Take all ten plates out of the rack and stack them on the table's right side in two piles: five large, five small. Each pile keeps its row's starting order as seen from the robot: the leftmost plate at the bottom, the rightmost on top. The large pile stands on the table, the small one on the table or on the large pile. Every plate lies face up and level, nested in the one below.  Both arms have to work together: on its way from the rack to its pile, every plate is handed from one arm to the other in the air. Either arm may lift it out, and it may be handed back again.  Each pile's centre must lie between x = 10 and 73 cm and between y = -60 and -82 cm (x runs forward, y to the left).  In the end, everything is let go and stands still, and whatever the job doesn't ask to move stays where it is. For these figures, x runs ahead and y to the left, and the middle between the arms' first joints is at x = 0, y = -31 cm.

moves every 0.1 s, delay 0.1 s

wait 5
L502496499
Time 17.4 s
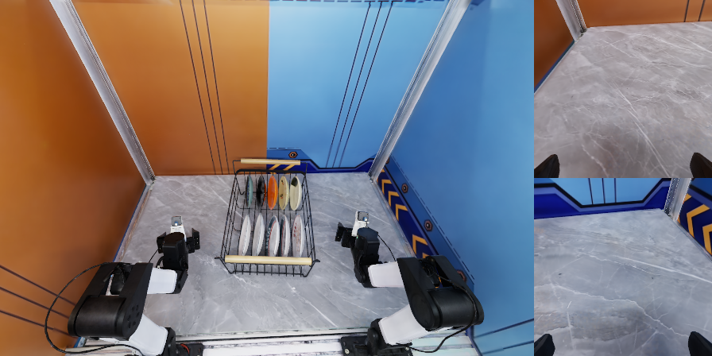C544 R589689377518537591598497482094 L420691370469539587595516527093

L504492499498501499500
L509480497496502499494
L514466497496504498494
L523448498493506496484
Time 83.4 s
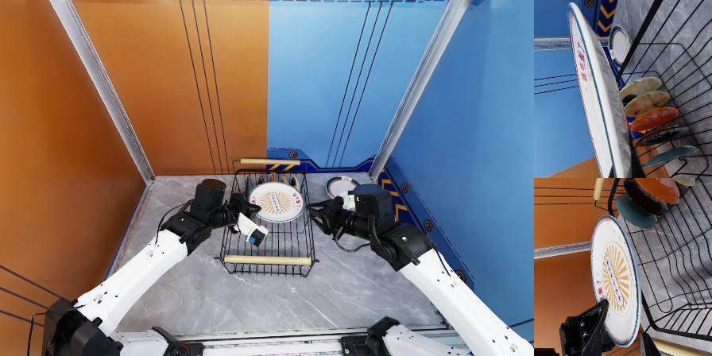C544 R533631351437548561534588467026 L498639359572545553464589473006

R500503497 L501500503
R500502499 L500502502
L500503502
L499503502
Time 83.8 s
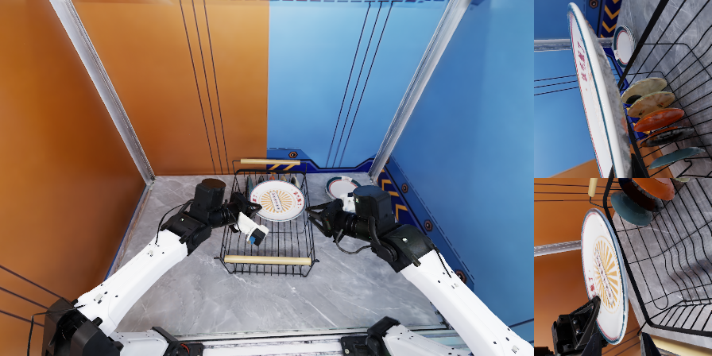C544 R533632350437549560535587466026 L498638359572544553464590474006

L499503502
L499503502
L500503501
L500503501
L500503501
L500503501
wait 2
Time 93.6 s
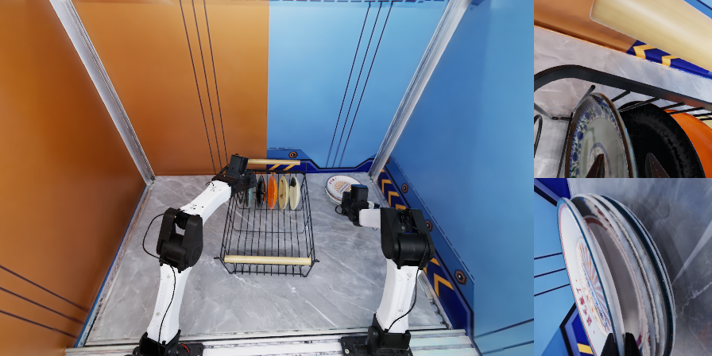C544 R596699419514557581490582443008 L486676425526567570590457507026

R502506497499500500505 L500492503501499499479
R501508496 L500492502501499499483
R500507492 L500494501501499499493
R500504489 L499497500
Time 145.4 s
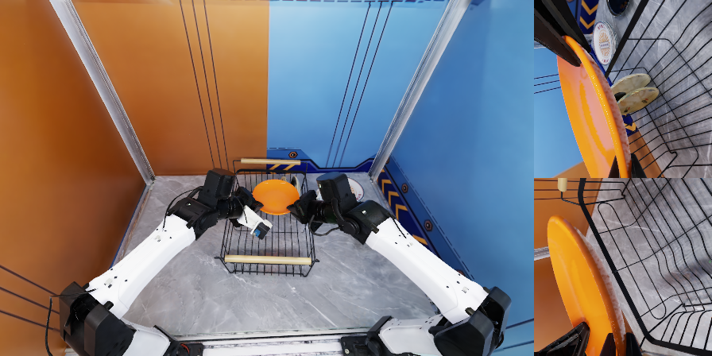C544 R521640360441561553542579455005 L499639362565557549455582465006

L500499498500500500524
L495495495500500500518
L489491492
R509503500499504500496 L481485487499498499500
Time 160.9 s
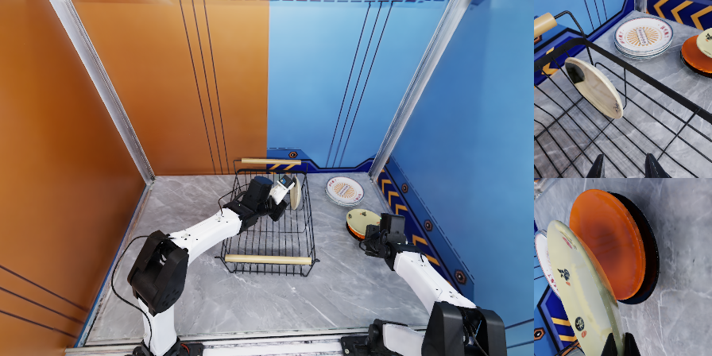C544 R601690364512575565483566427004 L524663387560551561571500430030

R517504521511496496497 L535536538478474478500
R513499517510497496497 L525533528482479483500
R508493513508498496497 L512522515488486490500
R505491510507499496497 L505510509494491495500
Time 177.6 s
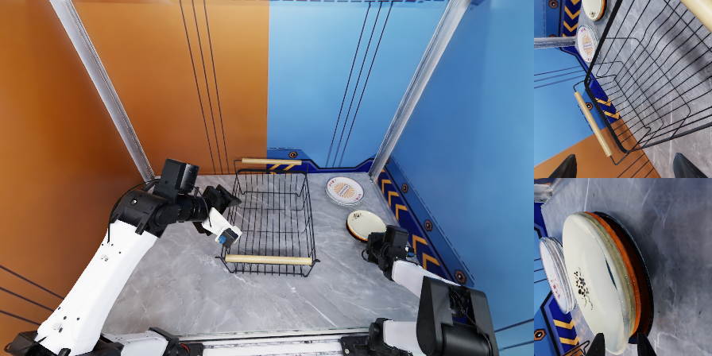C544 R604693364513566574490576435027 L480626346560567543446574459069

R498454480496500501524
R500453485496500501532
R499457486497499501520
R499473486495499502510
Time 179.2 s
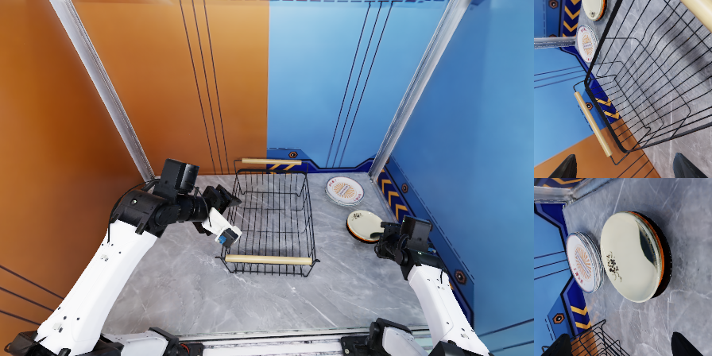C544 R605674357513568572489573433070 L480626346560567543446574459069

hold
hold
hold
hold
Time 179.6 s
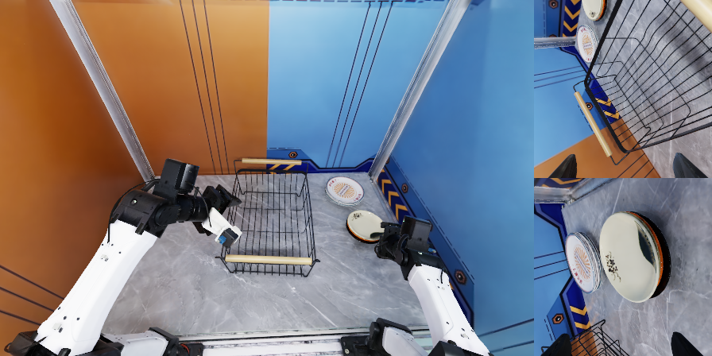C544 R605674357513568572489573432070 L480626346560567543446574459069

hold
hold
hold
hold
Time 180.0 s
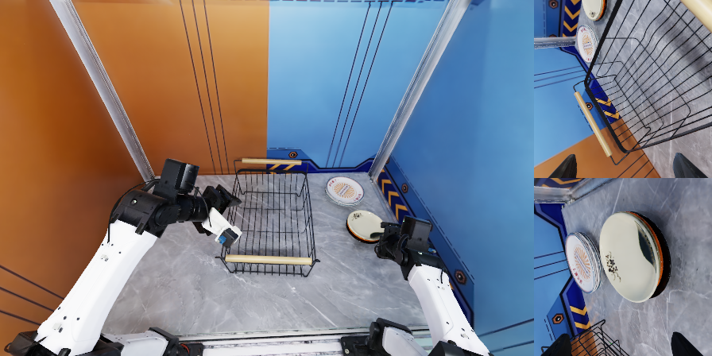C544 R605674357513568572489573432070 L480626346560567543446574459069

hold
hold
hold
hold
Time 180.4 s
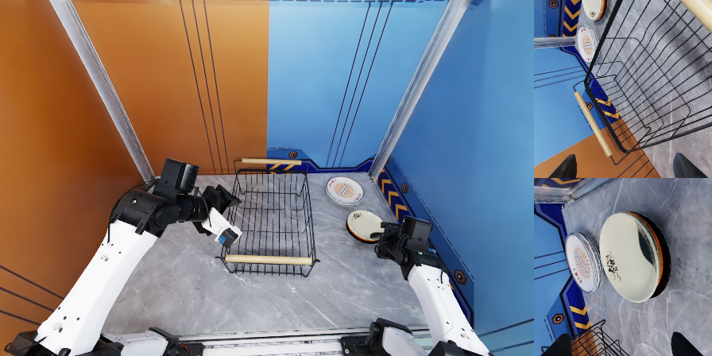C544 R605674357513568572489573432070 L480626346560567543446574459069

done
